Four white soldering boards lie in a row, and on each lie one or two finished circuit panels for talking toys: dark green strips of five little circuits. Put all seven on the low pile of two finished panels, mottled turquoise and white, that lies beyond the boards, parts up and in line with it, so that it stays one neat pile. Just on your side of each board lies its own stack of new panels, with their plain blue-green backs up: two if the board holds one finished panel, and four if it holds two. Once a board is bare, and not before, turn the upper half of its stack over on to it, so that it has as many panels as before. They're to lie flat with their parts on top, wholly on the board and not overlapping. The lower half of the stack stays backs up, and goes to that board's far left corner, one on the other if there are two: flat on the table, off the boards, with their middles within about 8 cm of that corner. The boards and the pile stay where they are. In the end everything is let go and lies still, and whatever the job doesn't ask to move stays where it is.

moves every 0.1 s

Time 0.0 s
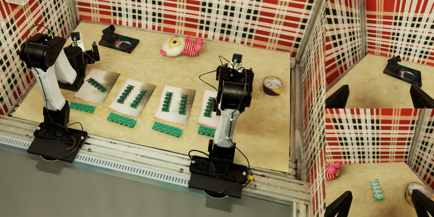C547 R574725515539505592592497461088 L414727555496503600600494505089

R494495498495497503490 L503498509494501497490
R488491497491495507490 L506497518489502495490
R477493494486492510484 L510493523483503492484
R468502494482490513489 L514496523478504490489
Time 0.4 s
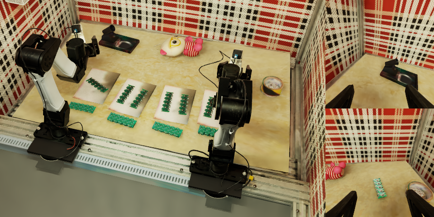C547 R571719513535511593594499465071 L417721560497508600599488504072

R462524493475490514484 L516515512471504490484
R461538490470490515489 L517530503467503490489
R462540488470492514494 L517545494465502490494
R464534486471493513500 L517549489466501489500
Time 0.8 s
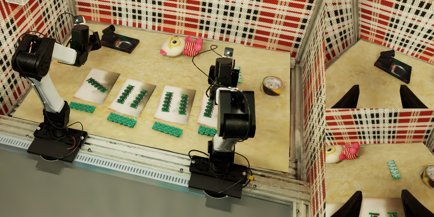C547 R558727511522538590597504475058 L421725563501533594598480506059

R464529486472494512500 L516547487469499489500
R465526485473495511500 L515547486469497489500
R465526485473496510500 L512545485470496489500
R464530484471496509500 L510541483471495489500
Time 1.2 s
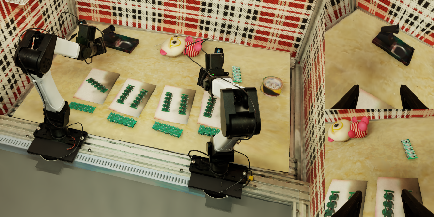C547 R546733508511561579598507481058 L426737560504558581595472515059

R464531484470497507500 L508536481472493490500
R465529483471498506500 L508534479472492491500
R465528483472499504500 L507531477472491491500
R466527482472500503500 L505529474471491492500
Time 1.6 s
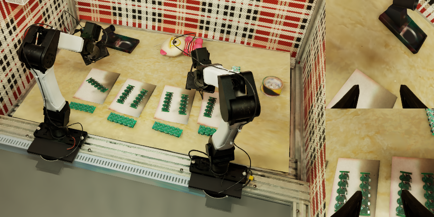C547 R534742505503581559598507484058 L428746556505576565591469529059

R466527483471501501500 L503527471471490493500
R466526483471501499500 L502524468471489494500
R471525483474502498500 L500522466471488495500
R476525482476502496500 L499519464471487496500
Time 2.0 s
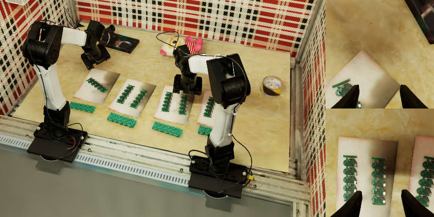C547 R522751502503593535599502485058 L429752549504589545585473545059

R488517484483503497500 L497516462471486497500
R496508489489503498500 L496512461471486498500
R502501492495502499500 L496509468477489499500
R501498496497502499500 L495506470479490500500
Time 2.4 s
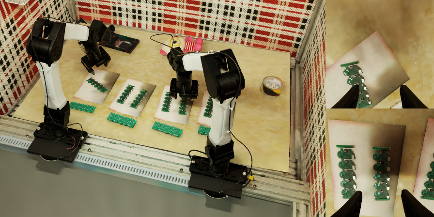C547 R520754500506596526599499484058 L429754542503596526578481560059

R501498498 L494504471481491501500
R501498498 L495503473482491501500
R500498499 L495502476484492501500
L495502477484493501500
